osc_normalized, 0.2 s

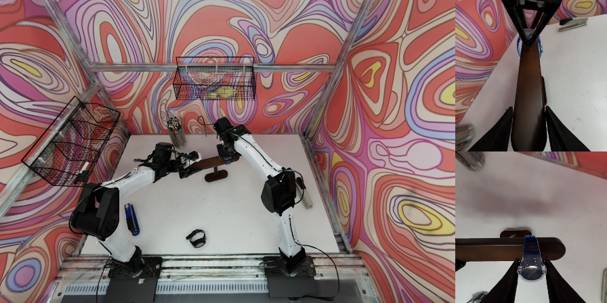R 434 -63 186, 37 9 -93, 26 -97 1, 38. L 399 79 155, 40 -75 -52, -92 -29 -28, 47. Camera -125 -61 899, 63 0 -78, -1 -100 0

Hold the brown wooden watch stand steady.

[-0.014, 0.054, -0.006, 0.000, 0.000, 0.000, 1.00, 0.001, -0.003, 0.001, 0.000, 0.000, 0.000, 0.10]
